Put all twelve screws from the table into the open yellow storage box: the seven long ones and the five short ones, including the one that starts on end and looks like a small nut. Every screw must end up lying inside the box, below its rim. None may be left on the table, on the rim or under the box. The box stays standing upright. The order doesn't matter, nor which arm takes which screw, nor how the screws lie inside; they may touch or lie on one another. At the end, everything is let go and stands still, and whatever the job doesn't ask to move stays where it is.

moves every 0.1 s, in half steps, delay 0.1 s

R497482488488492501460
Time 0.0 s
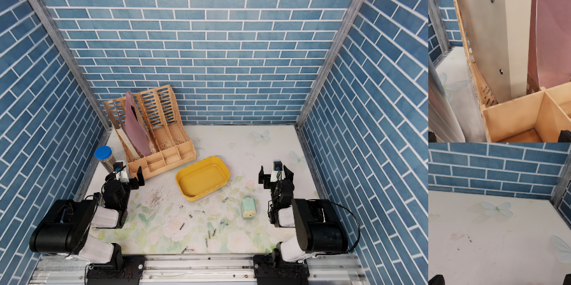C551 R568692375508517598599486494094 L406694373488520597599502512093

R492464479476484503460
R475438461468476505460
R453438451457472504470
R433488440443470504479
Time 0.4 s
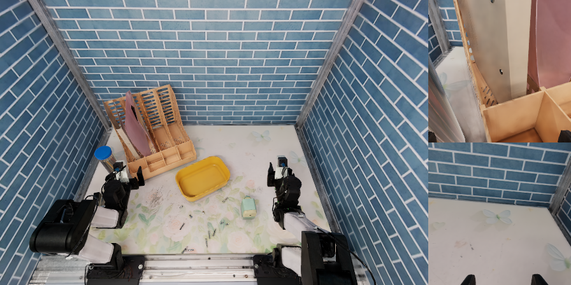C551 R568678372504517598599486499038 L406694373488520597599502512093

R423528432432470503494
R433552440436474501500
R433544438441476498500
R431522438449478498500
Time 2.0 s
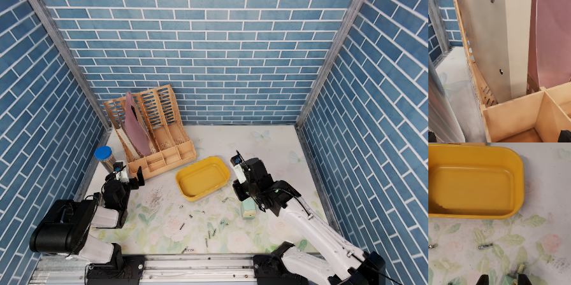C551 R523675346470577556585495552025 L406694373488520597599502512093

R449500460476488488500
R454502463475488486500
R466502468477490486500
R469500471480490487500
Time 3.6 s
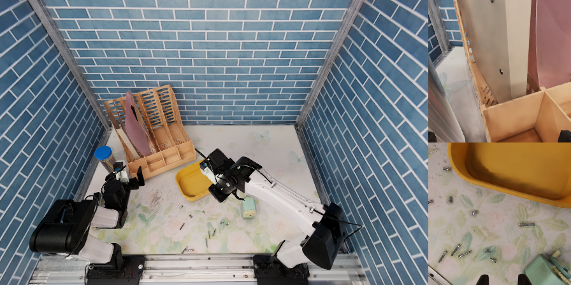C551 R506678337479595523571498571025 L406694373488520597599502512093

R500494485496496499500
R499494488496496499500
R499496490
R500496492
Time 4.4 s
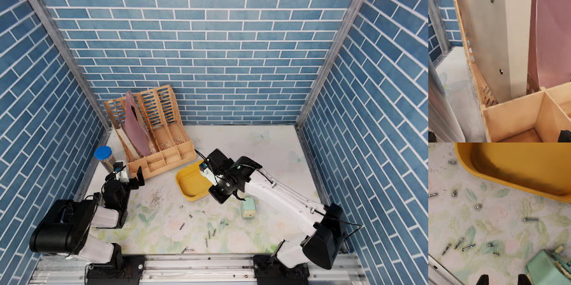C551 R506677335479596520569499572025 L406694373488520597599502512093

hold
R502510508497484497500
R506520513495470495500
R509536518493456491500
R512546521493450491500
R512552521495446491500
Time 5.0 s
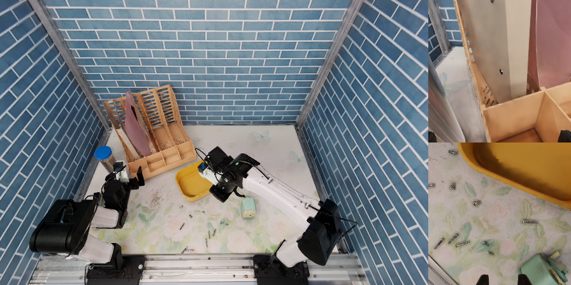C551 R507680337480597515559500581025 L406694373488520597599502512093

R510558520495444491500
R512564520495442489500
R514566519495442489500
R514568519495442489500
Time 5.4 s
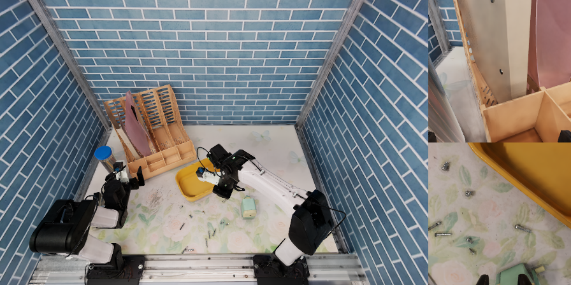C551 R508688341483598507536500593025 L406694373488520597599502512093

R516566518497442488500
R515566517497442488500
R517566516497442488500
R518566514499444488500
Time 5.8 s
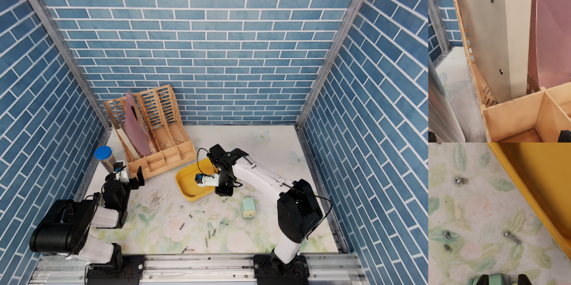C551 R509697345487599501509500600025 L406694373488520597599502512093

R520562513499448488500
R519552509501460489500
R521544509501464489500
R521540507501468489500
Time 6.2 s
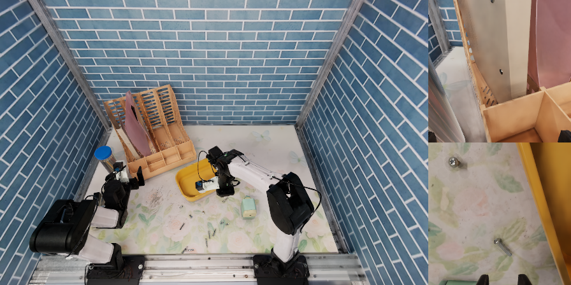C551 R510704347491600499485500599025 L406694373488520597599502512093

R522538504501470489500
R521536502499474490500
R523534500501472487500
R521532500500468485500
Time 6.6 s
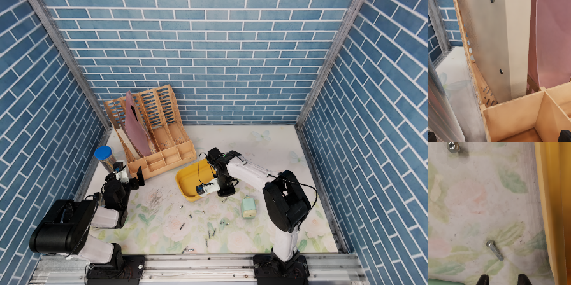C551 R510708349494600499471499596025 L406694373488520597599502512093

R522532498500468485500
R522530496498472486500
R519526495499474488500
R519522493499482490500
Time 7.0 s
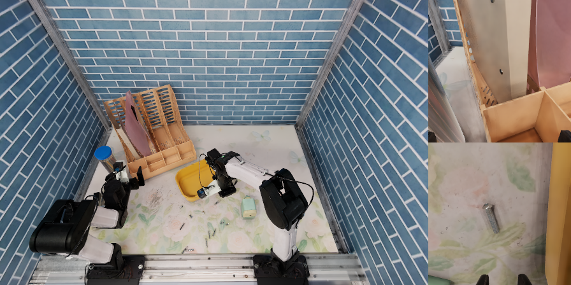C551 R511710350497600500457499590025 L406694373488520597599502512093

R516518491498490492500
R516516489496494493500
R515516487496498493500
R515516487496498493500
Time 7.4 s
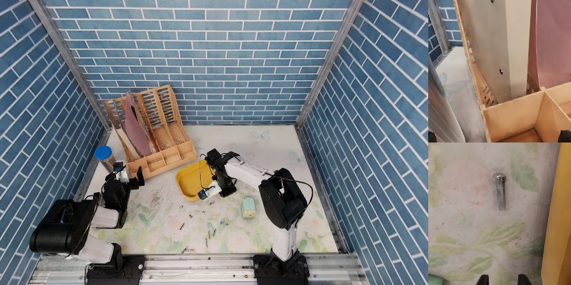C551 R512711351498600501452498588025 L406694373488520597599502512093

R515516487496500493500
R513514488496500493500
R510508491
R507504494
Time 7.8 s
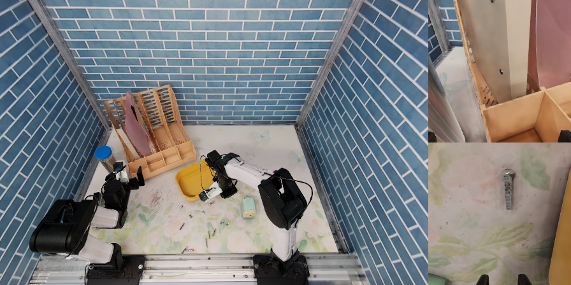C551 R513712350500600500452500588025 L406694373488520597599502512093

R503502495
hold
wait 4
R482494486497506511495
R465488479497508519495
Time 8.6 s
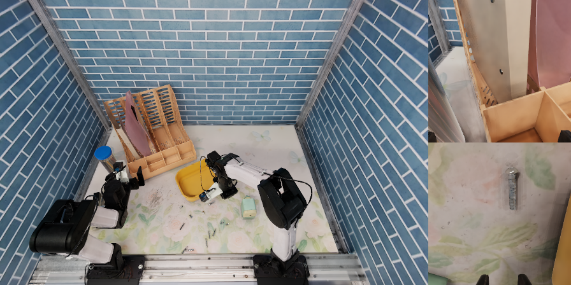C551 R513713349501600500452501588024 L406694373488520597599502512093

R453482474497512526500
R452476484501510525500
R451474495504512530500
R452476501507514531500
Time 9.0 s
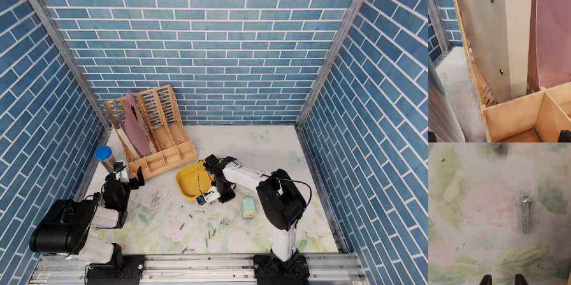C551 R510714344497600495454503589020 L406694373488520597599502512093

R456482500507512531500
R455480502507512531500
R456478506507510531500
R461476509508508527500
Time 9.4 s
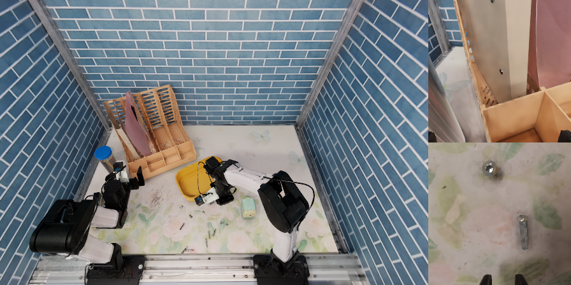C551 R507715342489599495459500591020 L406694373488520597599502512093

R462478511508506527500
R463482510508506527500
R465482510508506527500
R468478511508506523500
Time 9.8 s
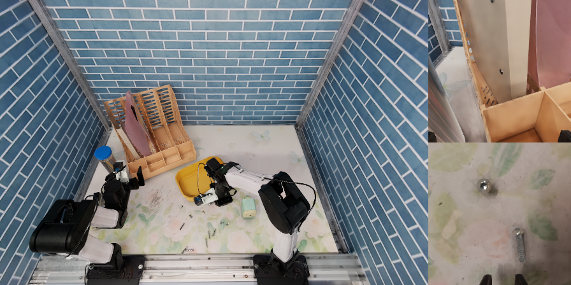C551 R505717342483598496462498592020 L406694373488520597599502512093

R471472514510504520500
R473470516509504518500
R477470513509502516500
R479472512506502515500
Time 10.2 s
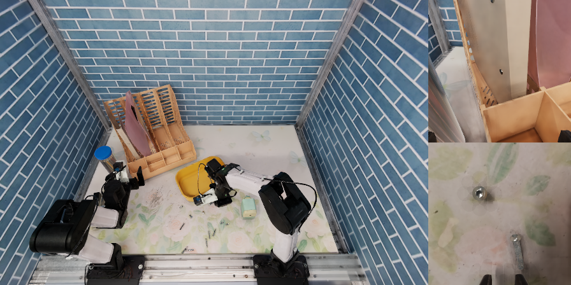C551 R504717342480598497463496593020 L406694373488520597599502512093

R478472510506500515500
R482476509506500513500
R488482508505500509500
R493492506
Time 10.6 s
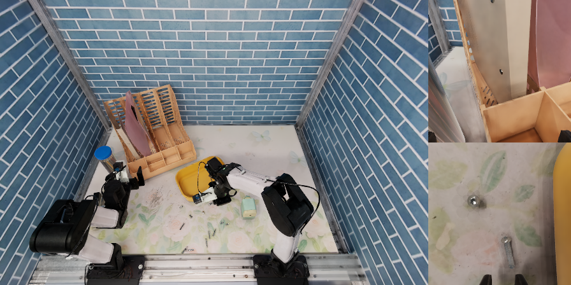C551 R501714343475597499464492593020 L406694373488520597599502512093

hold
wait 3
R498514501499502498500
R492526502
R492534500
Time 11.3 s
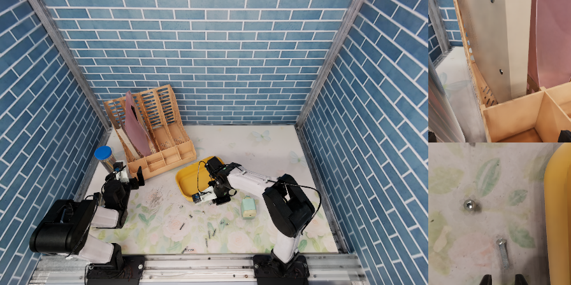C551 R500713343473596500464490593020 L406694373488520597599502512093

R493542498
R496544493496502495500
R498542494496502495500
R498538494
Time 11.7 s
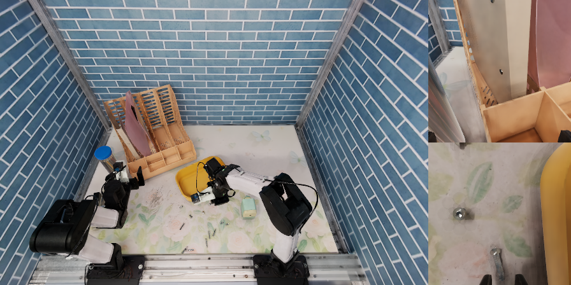C551 R499716344472596501465489593020 L406694373488520597599502512093

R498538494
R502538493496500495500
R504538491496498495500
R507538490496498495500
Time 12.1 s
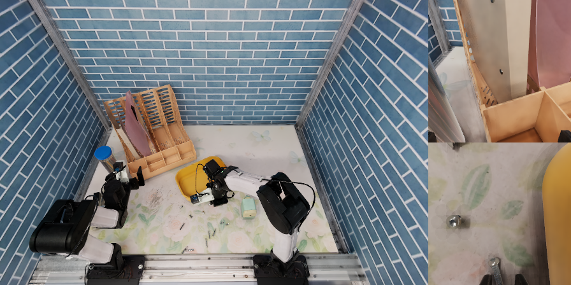C551 R498719344471596502466488593020 L406694373488520597599502512093

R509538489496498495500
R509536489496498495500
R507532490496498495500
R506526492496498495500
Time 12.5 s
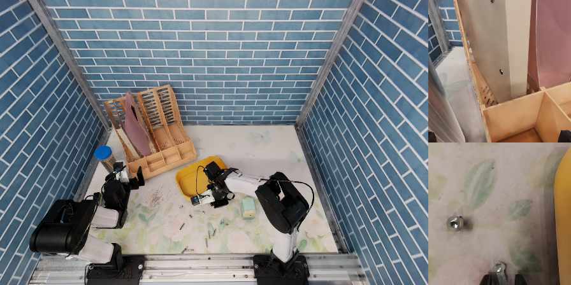C551 R499721343472596501466489593020 L406694373488520597599502512093

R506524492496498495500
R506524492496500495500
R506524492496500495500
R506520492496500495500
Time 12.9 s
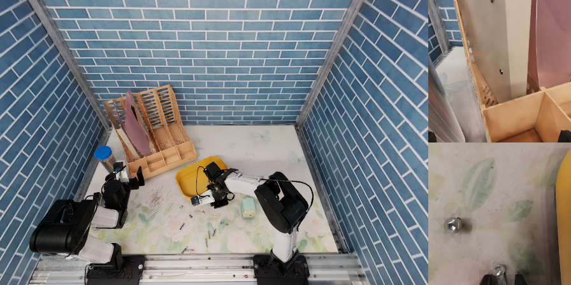C551 R498722344471596502466488593020 L406694373488520597599502512093

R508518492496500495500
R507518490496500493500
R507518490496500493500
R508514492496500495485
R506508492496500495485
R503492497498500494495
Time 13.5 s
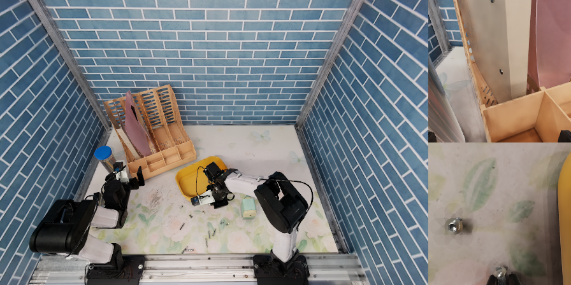C551 R498722343471596501466489593008 L406694373488520597599502512093

R499476502
R497444505
R495412512
R495382518
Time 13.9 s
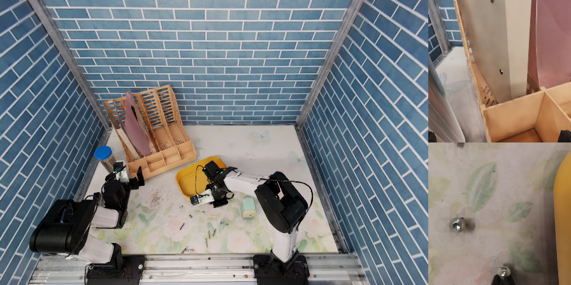C551 R498719344472596500466490593005 L406694373488520597599502512093

R498360521
R504390513
R515434500
R525476485495498491500
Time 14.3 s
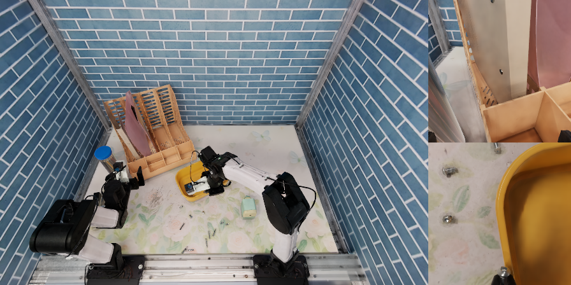C551 R494702349470595502466488593005 L406694373488520597599502512093

R521488488496498493500
R515486496
R511484501
R507484504
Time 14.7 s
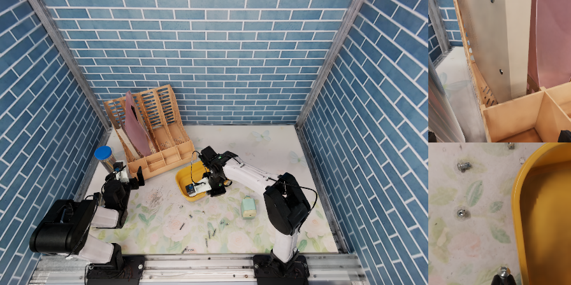C551 R496702346473596498465492593005 L406694373488520597599502512093

R504484507
R500484508
R498490507
R499496504
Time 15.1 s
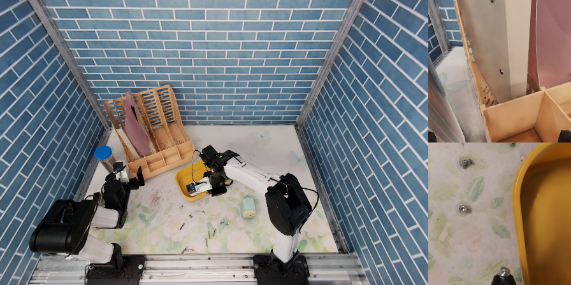C551 R496700347474596499465491593005 L406694373488520597599502512093

hold
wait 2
R488494522498502499500
R478488541495502497500
R466504564493504498500
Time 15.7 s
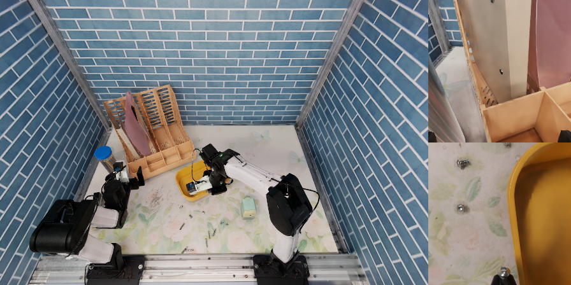C551 R495697349473596501465489593005 L406694373488520597599502512093

R468536565488502493500
R481556543483502490500
R480566539483500490500
R478568539483500492500
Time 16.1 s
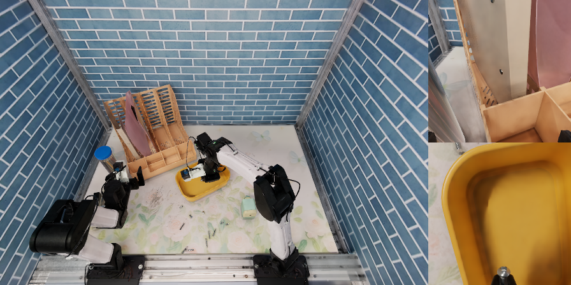C551 R490698361473596501467490594005 L406694373488520597599502512093

R477562538486500496500
R480578533486500496500
R484588523484500494500
R483582519484500496500
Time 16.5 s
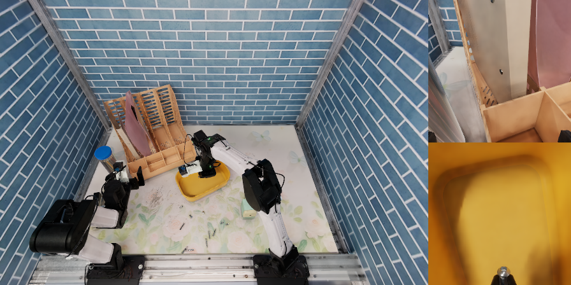C551 R486705369475597499468493594005 L406694373488520597599502512093

R486584510484500496500
R492582500484502496500
R493566496487502499500
R493552496490500501500
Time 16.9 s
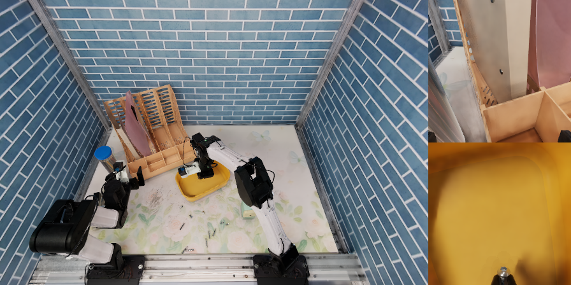C551 R485714372478597495468498595005 L406694373488520597599502512093

R497510488492502502518
R502478479490502503518
R513442459490502503511
R522406444492504502500
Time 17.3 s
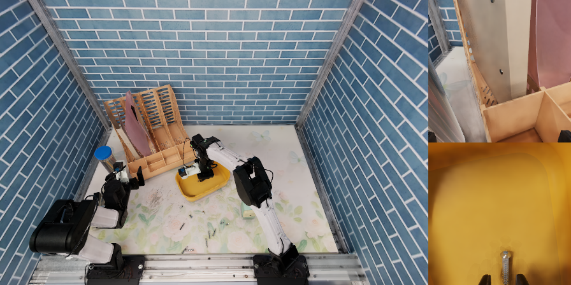C551 R486715371479597494468499595022 L406694373488520597599502512093

R534388422495504504500
R545396402492504502500
R555446393489504499500
R551488394487504497500
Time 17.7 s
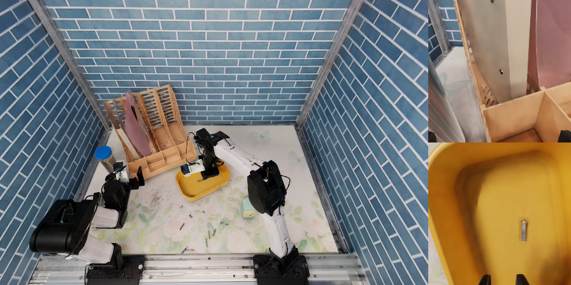C551 R491697363476597497470495595022 L406694373488520597599502512093

R543516403487504497500
R532532414490502501500
R524536423495502504500
R521540428497502505500
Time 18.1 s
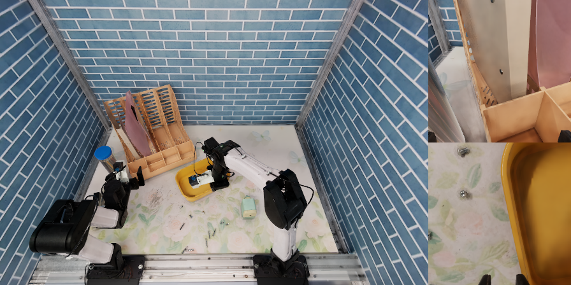C551 R501697348479598493471501596022 L406694373488520597599502512093

R518546431500502506500
R516552433500504506500
R515556435500504506500
R510556445500504506500
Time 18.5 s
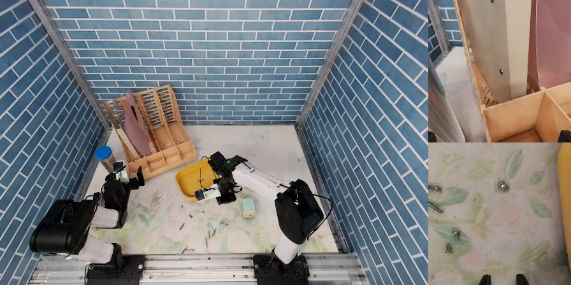C551 R507703336479598493471501596022 L406694373488520597599502512093

R504550455500504506500
R500544463500504506500
R497536468500502506500
R496532472
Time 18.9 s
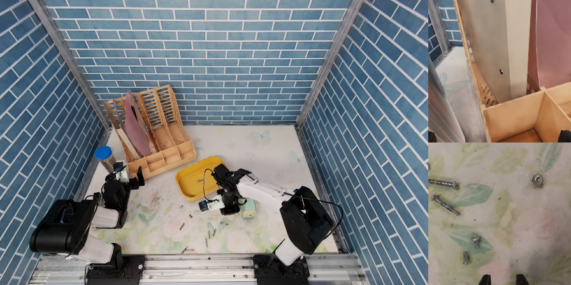C551 R510710329479597493472501596022 L406694373488520597599502512093

R497528474
R497526476497504503500
R497524476
R497522476
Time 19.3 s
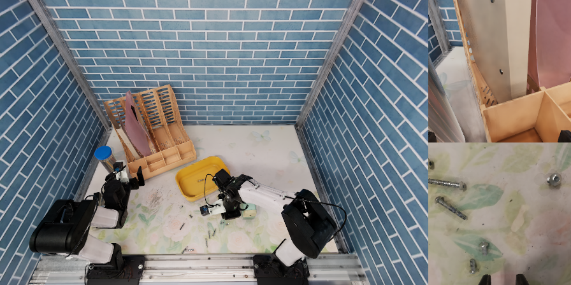C551 R511713327477597494473499596022 L406694373488520597599502512093

R499522475
R501522475
R500518477
R499516482
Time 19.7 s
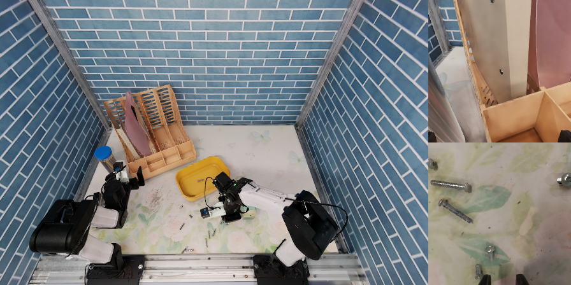C551 R511715325477597495474499596022 L406694373488520597599502512093

R498512484
R498512486
R498512484
R500514484
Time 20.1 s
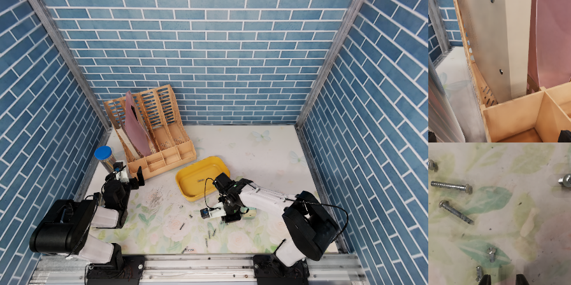C551 R511715325477597495474499597022 L406694373488520597599502512093

R500510485
R500506492
R497502497
R498502499
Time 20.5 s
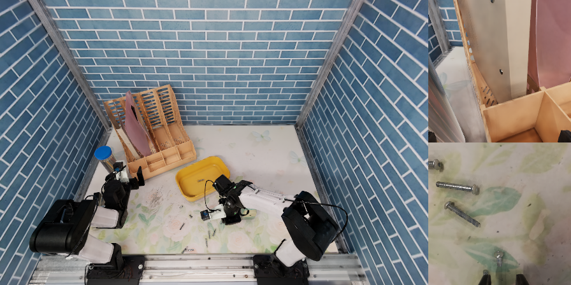C551 R511716323477597494474500597022 L406694373488520597599502512093

hold
hold
hold
hold
